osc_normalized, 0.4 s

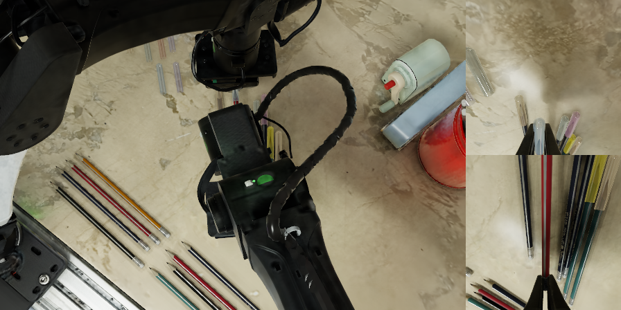R 236 56 47, 6 8 -100, 67 -74 -2, 6. L 372 177 41, -7 -5 -100, 67 -75 -1, 9. Camera 150 14 756, 19 14 -97, 61 -79 0

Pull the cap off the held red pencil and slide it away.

[-0.125, 0.118, 0.004, -0.020, -0.013, 0.339, 1.00, 0.084, 0.278, 0.002, -0.004, -0.002, 0.054, 1.00]
